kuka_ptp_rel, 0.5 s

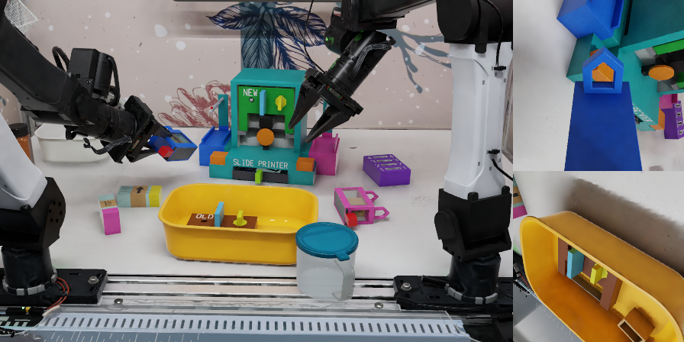R joints 24 96 80 -70 -40 17, 245 -81 161, -22 62 -76, 5 -77 -64, 36. L joints -14 63 22 10 21 -52, 300 172 120, 70 -53 -47, 7 -60 79, 34. Camera -704 -27 467, 93 2 -37, 3 -100 0

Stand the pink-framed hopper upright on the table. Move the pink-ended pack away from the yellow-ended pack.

R: PTP_REL {A1 -12.39, A2 -3.99, A3 -5.03, A4 -4.84, A5 6.93, A6 22.97}
L: PTP_REL {A1 -11.77, A2 3.37, A3 1.82, A4 3.20, A5 -17.31, A6 17.44}
L: GRIP(20.1)
